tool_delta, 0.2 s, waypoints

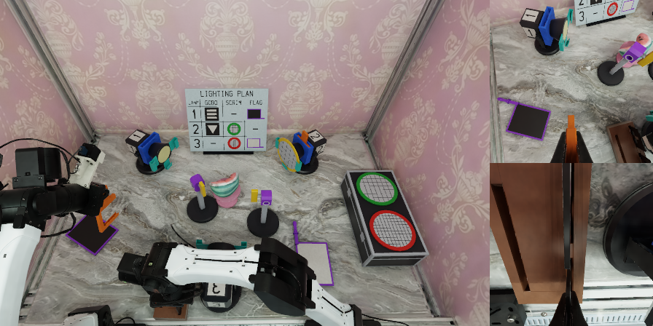R -163 816 208, 0 100 -1, 100 0 -4, 3. L -337 596 391, 17 76 63, 97 0 -26, 8. Camera 879, 1 77 63, 100 -1 0

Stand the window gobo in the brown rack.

R502500503500503500515 L500500500500500500492
